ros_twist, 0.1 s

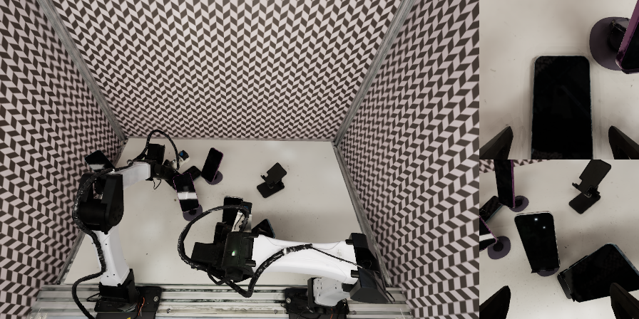R 162 -58 214, 74 -9 -67, -17 -98 -6, 98. L 471 211 43, 42 -39 -82, -69 -72 -1, 90. Camera -96 -47 869, 63 0 -78, 1 -100 1

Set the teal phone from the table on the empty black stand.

right_twist: {linear: {x: 0.000, y: 0.000, z: 0.000}, angular: {x: 0.00, y: 0.00, z: 0.00}}
right_gripper: {position: 0.098}
left_twist: {linear: {x: 0.011, y: -0.010, z: -0.012}, angular: {x: 0.00, y: 0.00, z: 0.00}}
left_gripper: {position: 0.090}
